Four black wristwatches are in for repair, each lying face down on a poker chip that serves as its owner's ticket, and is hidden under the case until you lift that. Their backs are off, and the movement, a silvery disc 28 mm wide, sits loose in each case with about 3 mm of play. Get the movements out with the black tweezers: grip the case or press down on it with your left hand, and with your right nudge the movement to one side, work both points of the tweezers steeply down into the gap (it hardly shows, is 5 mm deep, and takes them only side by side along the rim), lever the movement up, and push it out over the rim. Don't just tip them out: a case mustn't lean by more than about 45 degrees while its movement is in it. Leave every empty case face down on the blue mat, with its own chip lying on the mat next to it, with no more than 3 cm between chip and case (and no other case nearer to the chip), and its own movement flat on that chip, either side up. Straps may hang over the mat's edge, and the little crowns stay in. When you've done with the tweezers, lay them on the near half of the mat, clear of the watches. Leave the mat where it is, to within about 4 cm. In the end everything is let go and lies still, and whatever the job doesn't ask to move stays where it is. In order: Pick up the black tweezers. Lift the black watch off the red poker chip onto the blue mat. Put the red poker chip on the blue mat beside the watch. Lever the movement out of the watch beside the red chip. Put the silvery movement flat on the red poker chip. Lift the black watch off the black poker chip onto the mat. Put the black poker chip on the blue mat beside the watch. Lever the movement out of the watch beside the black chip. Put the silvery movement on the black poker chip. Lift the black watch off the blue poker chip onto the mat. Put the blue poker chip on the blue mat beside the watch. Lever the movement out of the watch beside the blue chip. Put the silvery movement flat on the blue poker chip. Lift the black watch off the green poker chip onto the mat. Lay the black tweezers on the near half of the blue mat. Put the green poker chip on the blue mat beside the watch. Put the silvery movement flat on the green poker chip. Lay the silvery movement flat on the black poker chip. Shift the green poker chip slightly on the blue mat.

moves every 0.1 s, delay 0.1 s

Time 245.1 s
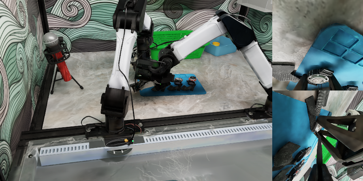C530 R525621490498548588455421542008 L514634500509598481583503555036

R505506497509500510493 L500504502
R506506497509500512493 L500504502
R504505497507500513493 L500504502
R504504497506500512493 L500505502
R503504498505500511493 L500505502
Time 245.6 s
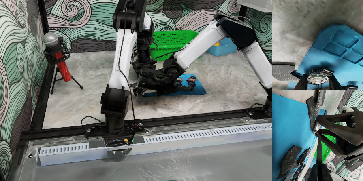C530 R526624488493534594464411529008 L514634500509598481583503555036

R503504498506500511493 L500504503
R501502499503499508493 L500504502
R500500500502499505493 L500504502
R499498502 L500503503
R498498502 L500503503
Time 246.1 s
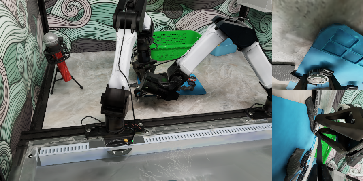C530 R526625488490528596471407524008 L514634500509598481583503555036

R497498503 L500503502
R497497503 L500502503
R498497504 L500502503
R497497504 L500502503
R498497504 L500502503
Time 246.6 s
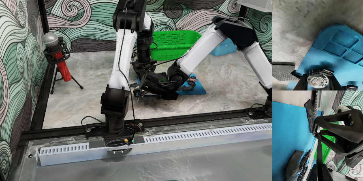C530 R526625488489528595470408524008 L514634500509598481583503555036

R498497504 L500502503
R499497504 L500502502
R499497503 L500502503
R499497503 L500502503
R500497503 L500503502
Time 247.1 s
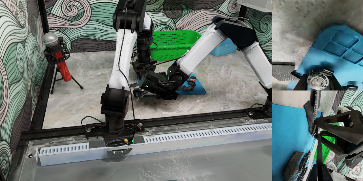C530 R525625488489528595470408524008 L514634500509598481583503555036

R500497503 L500503503
R500497502 L500503502
R501497501 L500502502
R501497501 L500502502
R501497500 L500502502
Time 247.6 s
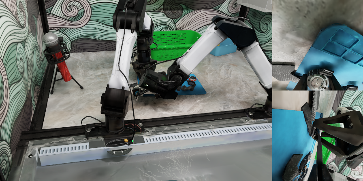C530 R525625489489529595472407525008 L514634500509598481583503555036

R501497500 L500502503
R502497500 L500502503
R502497500 L500502502
R501497500 L500502503
R501497500 L500503503
R501497500 L500502502
R502497500 L500502502
R501497500 L500502501
R501497500 L500501501
R500497500
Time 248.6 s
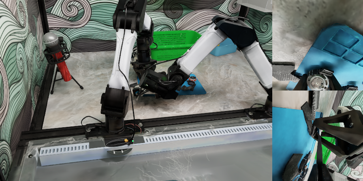C530 R525625489489529595472407525008 L514634500509598481583503556036

R500498500 L500501502
R500498500 L500500502
R500498500 L500500502
R500498500 L500500502
R499498501 L500500503
R498498502 L500500503
R497497503 L500499503
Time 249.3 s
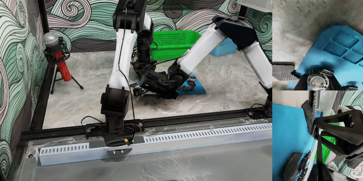C530 R525625489489529595471408525008 L514634500509598481583503556036

R496498503 L500499503
R495497503 L500500502
R493497503 L500500503
R493497502 L500500503
R493498502 L500500503
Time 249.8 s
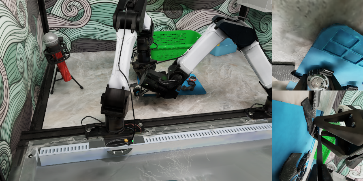C530 R526625490490529595469408525008 L514634500509598481583503556036

R493498502499500503493 L500500503
R493498501499500504493 L500500503
R493498500499500504493 L500500503
R493498500499500504493 L500500503
R493498500500500503493 L500500503
R495499500 L500500503
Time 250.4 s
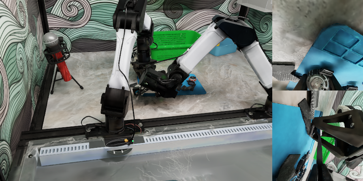C530 R525624491489529595470408525008 L514634500509598481583503556036

R497501500 L500500503
R499502500 L500500503
R500503500 L500500503
R500503500 L500500503
R500503500 L500500503
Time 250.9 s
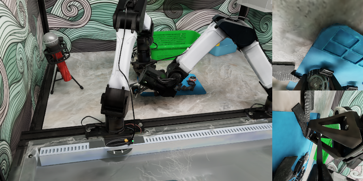C530 R524623491489529595472407525008 L514634500509598481583503556036

R501503500 L500500503
R501503500 L500500503
R501503500 L500500503
R501503500 L500501503
R501503500 L500501503
R501502500 L500501503
L500501503
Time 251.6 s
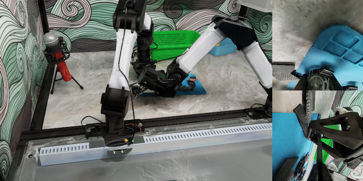C530 R524624491489529595472407525008 L514634500509598481583503556036

L500501503
L500501503
R500500500 L500501503
R499501501 L500501503
R498501501 L500501503
R498501502 L500501502
R497499502 L500501502
R497497502 L500501503
R497496502 L500501502
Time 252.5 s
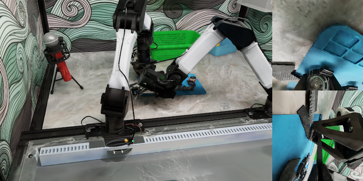C530 R523625491489529595472407525008 L514634500509598481583503556036

R498497502 L500502502
R498496502 L500502502
R498496503 L500502502
R497495503 L500502502
R497495503 L500502502
R496494503 L500501502
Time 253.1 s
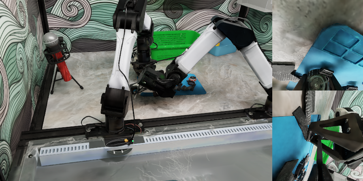C530 R523624491489529595472407525008 L514634500509598481583503556036

R496493503 L500502502
R496492503 L500502502
R496491504 L500502502
R496492503 L500502502
R496492503 L500502502
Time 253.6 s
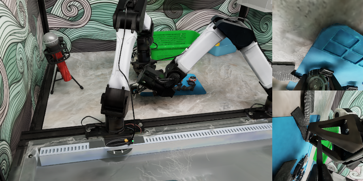C530 R523624491489529595470408525008 L514634500509598481583503556036

R496492503 L500502502
R497493503 L500502502
R498495502 L500502502
R498496501 L500502502
R498496500 L500502502
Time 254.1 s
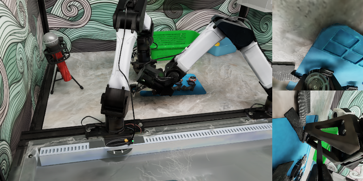C530 R522623492490529595471407525008 L514634500509598481583503556036

R498496500 L500502502
R499497500 L500502502
R499497500 L500502502
R499498500 L500502502
R499498500 L500502502
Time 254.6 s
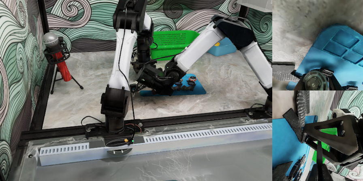C530 R522623492489529595471408525008 L514634500509598481583503556036

R500498500 L500503502
R500498500 L500503502
R500498500 L500503501
R500498500 L500503501
R500498500 L500503501
R500498500 L500503501
R500498500 L500503501
R500498500 L500503501
R500498500 L500502501
L500502501
L500502501
L500502502
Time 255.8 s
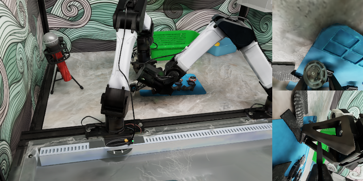C530 R522622492489529595472407525008 L514634500509598481583503556036

L500502501
R508496494 L500502501
R516492488 L500502501
R528492479493498504493 L500502502
R538496472487496507493 L500502501
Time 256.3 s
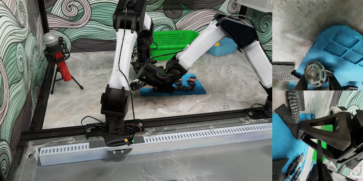C530 R525619491489530595474407526008 L514634500509598481583503556036

R536504474477493512493 L500499501
R529511480471492516493 L501495500
R521516486466491519493 L501491500
R516519489464491520493 L502487500
R512520489463490521493 L503484499
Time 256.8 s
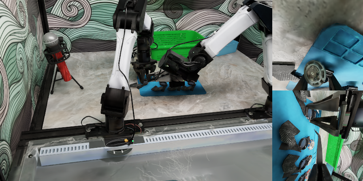C530 R538616485473554580488416552008 L514634500508598482583504556036

R509519486463489522493 L504481498
R508518483462487522493 L506480494
R506516482462486523493 L508480489
R505514481462486523493 L510480486
R504512478461485524493 L509481484501498499500
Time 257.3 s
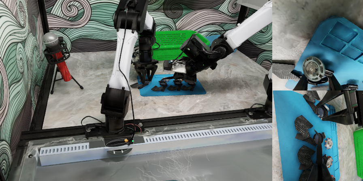C530 R546619485450571549502444583008 L516633498507598482583505555036

R504511476461485524493 L507483488501491499500
R504509475461484525493 L505485492502484498500
R503510474463484524493 L504487497502474498500
R502509474465484523493 L505487500503467498500
R498515475474486519493 L505487502503466497500
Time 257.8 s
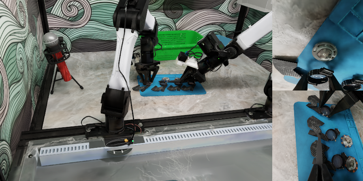C530 R553623484427567514504484599008 L517633494507598482572507569036

R495524477481488514493 L505487503503468497500
R495522480488490508493 L505486504503477497500
R495512484492493506493 L505486505503485497500
R495501490495495505493 L504486504503492496500
R497503492496496503493 L503486502502495496500
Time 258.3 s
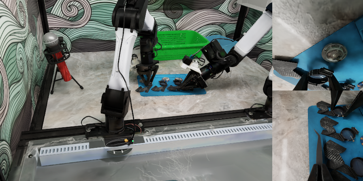C530 R552627480420560499497497600008 L518633494510598486552507585036

R500507492496497501493 L503486501502497496500
R501508492496498500493 L502486501502498497500
R502508493496498500493 L501488501502498497500
R502507494497499499493 L500492500
R501504496 L499497499
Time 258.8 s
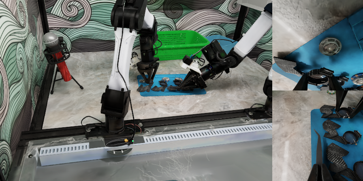C530 R551629478419559496495500600008 L519629495514598489550503587036

R501502499 L499500498
L499501498
hold
hold
hold
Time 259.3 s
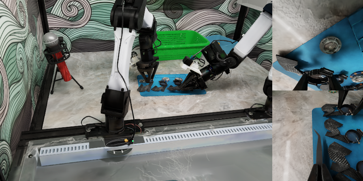C530 R552629478419559495495500600008 L519629494514598488549503587036

hold
R500506500
R500511501
R500513501 L499506498
R499510502 L497511496
R498506502 L498515496
R497505503 L499516500
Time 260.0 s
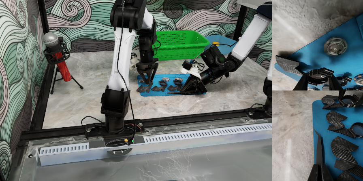C530 R552634478420560495495502600008 L518631492513598486549506587036

R499504502 L502510505
R500504501 L502507506
R502504500 L502505505
R502504500 L501505504
R502504501499501498514 L501505503501501500514
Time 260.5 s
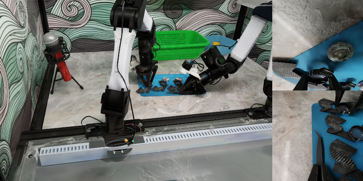C530 R551634478418558495494500600008 L518633493514598487549504587036

R502504501499501498510 L501505503501501500511
R502504500499500498507 L501505502500501500507
R502504500 L501504501
R502504500 L500504500
R502504500 L500504499
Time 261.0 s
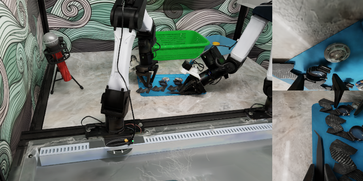C530 R551634478418557495494500600017 L518633493514598488549503587047

R502504500 L500502500
R502497500499502498500 L500495500
R502490500500503498500 L500488500
R503482500500504498500 L500483500
R503475501500505500500 L500477501
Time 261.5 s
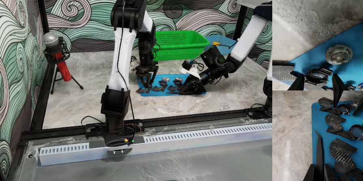C530 R552634478420560496496502600017 L518633493514598487550504587047

R512463504501506502500 L491471500502506501500
R520454507502508503500 L483466499504512502500
R542454512502510503500 L458470497507522504509
R561463516501513502500 L438475497510529505509
R565479511499510500500 L422485494510535507505
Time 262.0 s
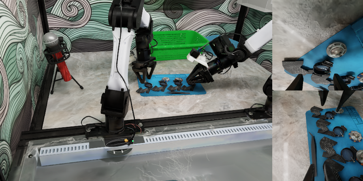C530 R564618484419558510511499599017 L509627494512599490562501579056

R557488501497505499500 L416495490509540509500
R532494492 L428498493509539508500
R513497488498495501500 L439497499510537507500
R500495488501493502500 L464493504510528505500
R496492493503495503500 L482492507508519504500
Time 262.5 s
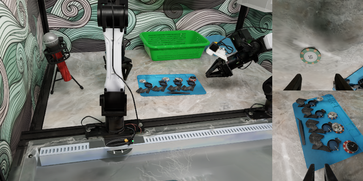C530 R580617486423562513520504598017 L481628489503600493586501552056

R495490496504496504500 L493491507506511503500
R495489498505496505500 L498491506505506503500
R495490499505497504500 L498491505505503503500
R496493499504498503500 L498491505505502502500
R497496500502499502500 L499492504504501502500
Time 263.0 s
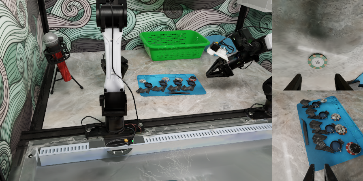C530 R579615484421560512517502599017 L480627490501600496590501544056

R498498501 L500495502
hold
hold
hold
hold
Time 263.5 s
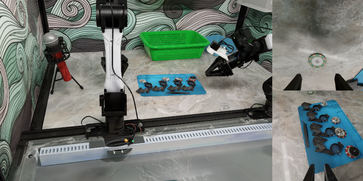C530 R578614485420558512516501599017 L479626491500600498590501543056

R501502500
R501502500
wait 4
L500507499
L500514497
L499522497
L499527499
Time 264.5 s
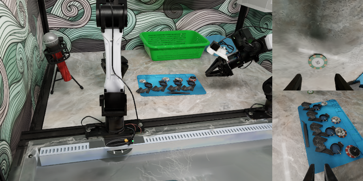C530 R578614485420559512516501599017 L480629489500600497590502543056

L499525502
L498524504
L498518505
L499513503
L499509502
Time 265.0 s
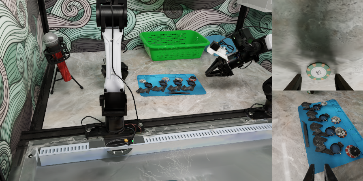C530 R578614485420559512516501599017 L480635490500600499590501543056

L499508500
L499508499
L499507498
L499506498
L499504499
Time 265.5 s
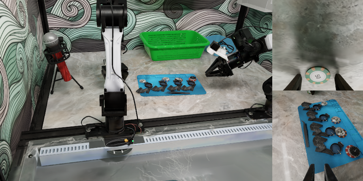C530 R578614485420559512516501599017 L480636490500600498590501543056

L499502499
hold
L500502499499501500495
L500502499500501500495
L500502499499501500492
L499502499499500500492
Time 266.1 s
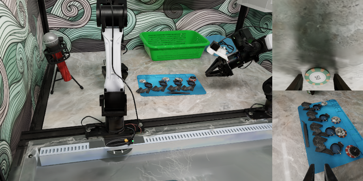C530 R578614485420559512516501599017 L480636490500600499590500543049

L499502498499500500492
L499501499499500500492
L499501499499500500492
L500502498499500500492
L500501499499500500492
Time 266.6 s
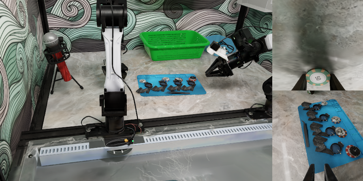C530 R578614485420559512516501599017 L480636490500600499590500543038

L500501499499500500495
L500501498499500500495
L500501498499500500506
L499501498
L500502498
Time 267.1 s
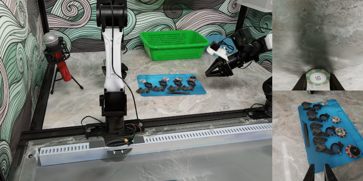C530 R578614485420559512516501599017 L480636490500600499590500543038

L500501498
L500502498
L500501498
L500501499
L500501498
L500497499
L499492499
L499488499
L499483499
L500475502
L501467505
L516463512503503500500
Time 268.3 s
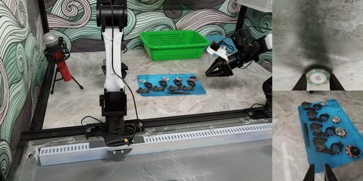C530 R578614484420559512516501599017 L480634489500600495590502543038

L531461516503505500500
L550468523504508500500
L562477525503509499500
L565488525500508499500
L565493524499507499500
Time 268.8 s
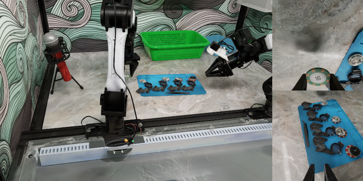C530 R578614484420559512516501599017 L498626498499600499595502530038

L563493525500506499500
L562491524501506499500
L546500518501505499500
L530511511500504499500
L513509503
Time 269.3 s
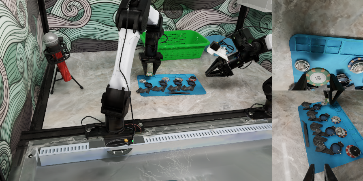C530 R578614484420559512516501599017 L521629506498600497599502517038

L505502504
L505493506503499498500
L505490506504499497500
L504490505504499498500
L504490505504499498500
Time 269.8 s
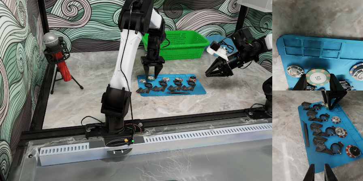C530 R578614484420559512516501599017 L521632506497600496599503517038

L504491504503499498500
L503491504503499498500
L502491504502499498500
L502491503502500498500
L503492503
